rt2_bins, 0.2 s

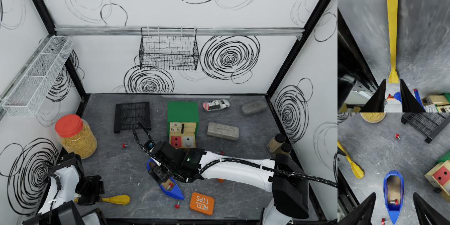R 214 94 132, 36 45 -82, 78 -63 0, 76. L 123 323 52, 0 -25 -97, 100 0 0, 29. Camera -117 58 861, 64 -1 -76, 0 -100 1

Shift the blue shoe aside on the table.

0 133 135 116 130 127 128 47 128 128 128 128 128 128 174
